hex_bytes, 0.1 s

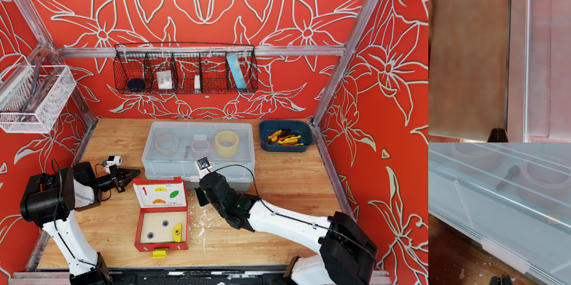R -46 703 422, -41 50 76, 88 0 48, 0. L -313 785 510, 89 8 46, 7 -100 4, 0. Camera 877, -1 76 64, 100 1 0

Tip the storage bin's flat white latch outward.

800800800800800800FFF800800800800800800FEF
